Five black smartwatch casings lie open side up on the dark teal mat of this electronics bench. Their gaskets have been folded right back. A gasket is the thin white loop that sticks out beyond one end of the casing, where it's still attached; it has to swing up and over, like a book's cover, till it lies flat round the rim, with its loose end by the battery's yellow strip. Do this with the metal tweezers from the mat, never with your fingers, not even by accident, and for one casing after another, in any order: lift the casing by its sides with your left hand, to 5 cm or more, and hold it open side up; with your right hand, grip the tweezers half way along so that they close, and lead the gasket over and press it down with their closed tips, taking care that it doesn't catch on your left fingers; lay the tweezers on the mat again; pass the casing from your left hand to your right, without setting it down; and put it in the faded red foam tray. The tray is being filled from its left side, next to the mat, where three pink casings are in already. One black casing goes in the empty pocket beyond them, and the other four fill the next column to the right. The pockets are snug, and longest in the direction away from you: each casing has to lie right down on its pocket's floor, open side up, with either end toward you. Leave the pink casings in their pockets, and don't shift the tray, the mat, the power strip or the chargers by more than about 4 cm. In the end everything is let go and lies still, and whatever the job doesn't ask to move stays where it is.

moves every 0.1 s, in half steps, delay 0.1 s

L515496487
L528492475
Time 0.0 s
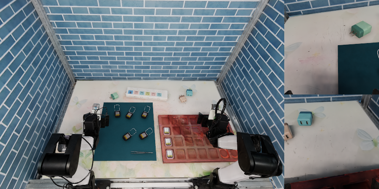C550 R606702380513543589599495487093 L436701377488541590599514507094

L547488456500502500500
L556480445500502497500
L553482442499500499500
L549494443495512497493
L543510443490522498493
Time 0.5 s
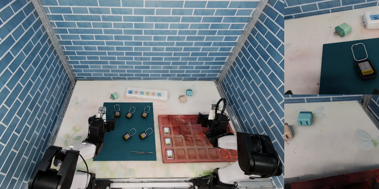C550 R606702380513543589599495487093 L449696368496539592599513499091

L543522443486534496490
L553522445485546498494
L561522446486556496491
L566522445486560496494
L567524443485562498491
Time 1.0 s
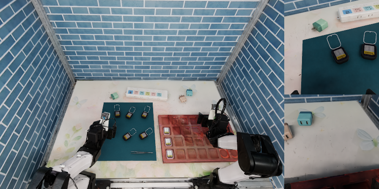C550 R606702380513543589599495487093 L456698359518543588597510476076

L570524441485564498494
L570522441487562498491
L564520443489558496493
L553518451490548498500
L545512457492542497494
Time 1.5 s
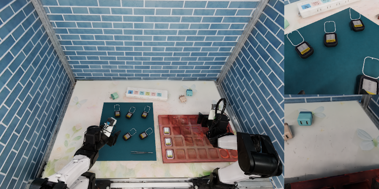C550 R606702380513543589599495487093 L466700351544548576585505448064

L538508464495536497495
L533504468496530496500
L528500475497526497500
L525500477497524497500
L519500483499520499500
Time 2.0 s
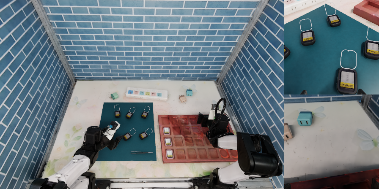C550 R606702380513543589599495487093 L472702346558550564574502433059

L518498484499518499500
L519498486497518497500
L518496487497516497500
L513494491500514497500
L510490496501510499500
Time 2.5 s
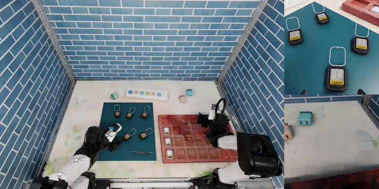C550 R606702380513543589599495487093 L474704343562551559569500428059

L508488501503508497500
L508488501501506499500
L507488502
L505488503
L504490502
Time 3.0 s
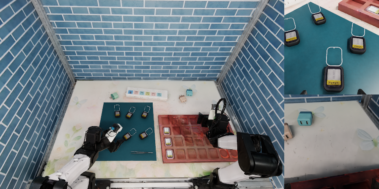C550 R606702380513543589599495487093 L475703343564551557567500425059

L503496500
L500498500
hold
hold
L503504503
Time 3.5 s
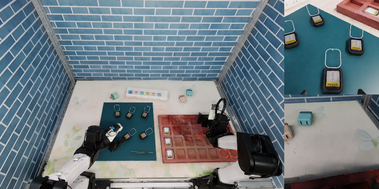C550 R606702380513543589599495487093 L475702343565551557566499425059

L504512504
L511532509
L515548514501502499500
L518556514
L516554515506500498500
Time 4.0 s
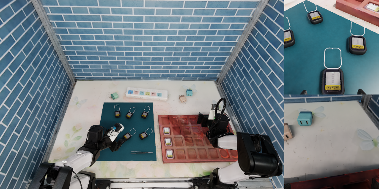C550 R606702380513543589599495487093 L477710344566554553564496423059

L516530518511498498500
L512518519514498498500
L506508516514496498500
L504510510510494499500
L501510504507494499500
